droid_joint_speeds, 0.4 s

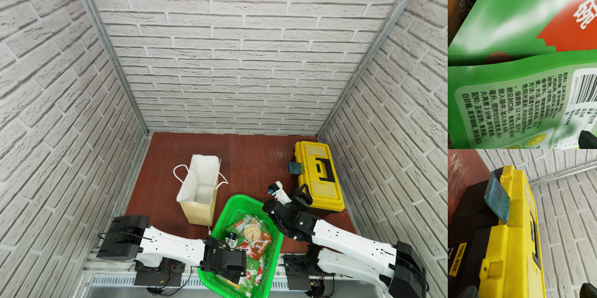R joints 55 58 31 -32 81 -15, 240 -256 202, 85 -51 -14, -3 -33 94, 77. L joints -93 81 42 -36 1 -70, -19 33 40, -4 -26 -97, -38 -89 25, 88. Camera -99 60 890, 63 0 -78, 2 -100 2

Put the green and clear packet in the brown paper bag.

[0.00, 0.00, 0.00, 0.00, 0.00, 0.00, 0.14, 0.02, -0.07, -0.05, 0.08, 0.03, -0.01, 0.00]
